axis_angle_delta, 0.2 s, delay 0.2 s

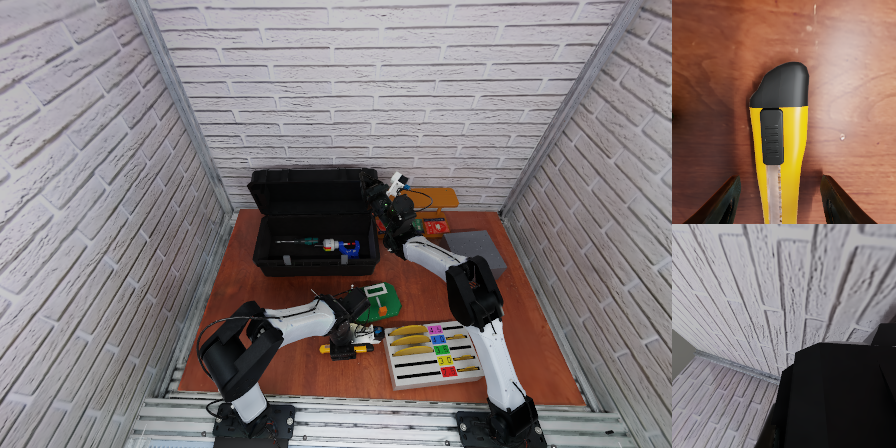R 610 28 311, 81 50 30, 33 3 -94, 7. L 190 75 19, 0 -17 -99, -100 -7 1, 57. Camera -91 82 894, 65 3 -76, 3 -100 -2

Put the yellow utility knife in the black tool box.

right gripper: 0.6
left position: 0.2 -0.2 0.0; rotation: -0.63 -0.78 0.07 0.8; gripper: 5.8
